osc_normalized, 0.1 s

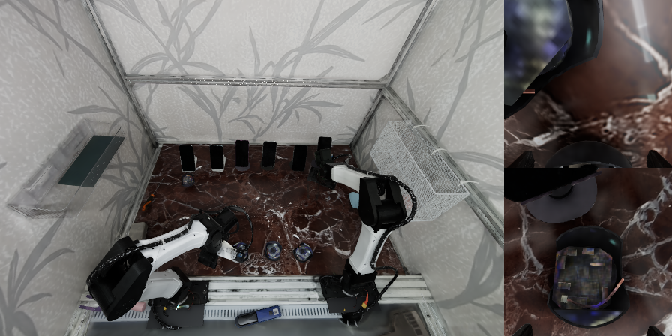R 448 -308 45, 44 -24 -86, -47 -88 1, 80. L 129 182 26, 1 0 -100, -92 39 -1, 84. Camera -122 76 854, 63 -5 -78, -4 -100 3

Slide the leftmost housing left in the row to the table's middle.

[-0.005, -0.001, -0.002, 0.000, 0.000, 0.000, -0.71, 0.000, 0.000, 0.000, 0.000, 0.000, 0.000, -0.79]
